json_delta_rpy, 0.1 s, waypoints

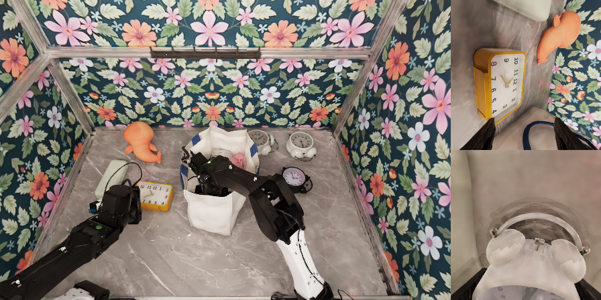R 336 -9 27, 3 7 -100, -12 -99 -7, 81. L 311 236 129, 80 0 -60, 60 0 80, 60. Camera -124 -57 900, 64 0 -77, 0 -100 0

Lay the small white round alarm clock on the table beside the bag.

{"right": {"position": {"x": 0.3, "y": -6.8, "z": 35.0}, "rotation": {"roll": 0.6, "pitch": -0.4, "yaw": 0.8}, "grip": 0.45}, "left": {"position": {"x": 0.2, "y": 0.4, "z": -0.1}, "rotation": {"roll": 0.2, "pitch": -0.1, "yaw": 0.1}, "grip": 0.66}}
